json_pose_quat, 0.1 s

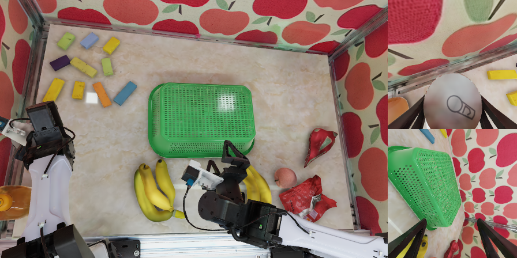R 256 -6 191, 90 1 -44, 42 -27 86, 88. L 325 499 94, 26 62 -74, 93 -38 1, 75. Camera 149 194 849, 26 -19 -95, -5 -98 19
{"right": {"position": [0.256, -0.006, 0.191], "rotation": [0.317, 0.674, 0.513, 0.427], "gripper": 0.088}, "left": {"position": [0.325, 0.499, 0.094], "rotation": [0.199, -0.771, -0.522, -0.305], "gripper": 0.075}}

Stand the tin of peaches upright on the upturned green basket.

{"right": {"position": [0.216, -0.085, 0.171], "rotation": [0.241, 0.774, 0.501, 0.304], "gripper": 0.089}, "left": {"position": [0.339, 0.432, 0.136], "rotation": [0.151, -0.850, -0.391, -0.319], "gripper": 0.033}}
